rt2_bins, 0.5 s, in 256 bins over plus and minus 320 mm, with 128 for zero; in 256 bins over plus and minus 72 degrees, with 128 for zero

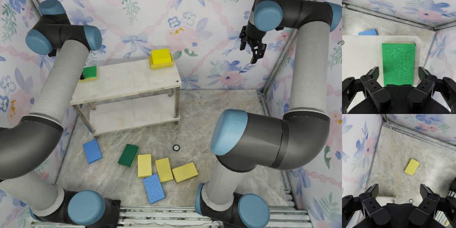R 560 -318 451, 1 0 -100, -95 -32 0, 85. L 536 403 381, -1 0 -100, 97 24 -1, 83. Camera -147 -28 1034, 57 3 -82, 3 -100 -2

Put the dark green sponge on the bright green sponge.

0 128 128 128 128 128 128 0 128 128 135 128 128 128 1
